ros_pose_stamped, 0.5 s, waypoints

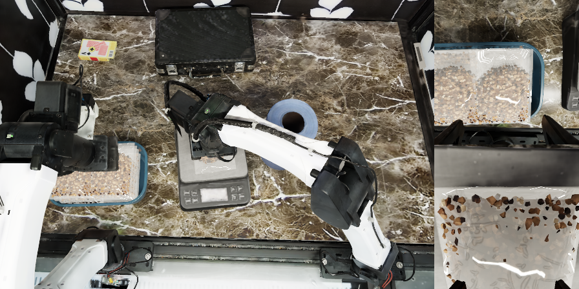R 264 67 70, 13 0 -99, 17 -99 2, 59. L 195 312 189, 23 2 -97, 6 -100 -1, 75. Camera -1 53 821, 35 0 -94, 3 -100 1
right_pose: {position: {x: 0.2641, y: 0.0674, z: 0.0698}, orientation: {x: 0.994, y: 0.086, z: 0.064, w: 0.004}}
right_gripper: {position: 0.0592}
left_pose: {position: {x: 0.1954, y: 0.3116, z: 0.1888}, orientation: {x: -0.993, y: -0.029, z: -0.117, w: 0.009}}
left_gripper: {position: 0.0749}

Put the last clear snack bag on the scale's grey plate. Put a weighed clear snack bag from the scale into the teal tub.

right_pose: {position: {x: 0.2722, y: 0.0723, z: 0.0672}, orientation: {x: 0.994, y: 0.071, z: 0.078, w: 0.000}}
right_gripper: {position: 0.0455}
left_pose: {position: {x: 0.1961, y: 0.3089, z: 0.1958}, orientation: {x: -0.992, y: -0.030, z: -0.124, w: 0.000}}
left_gripper: {position: 0.0746}
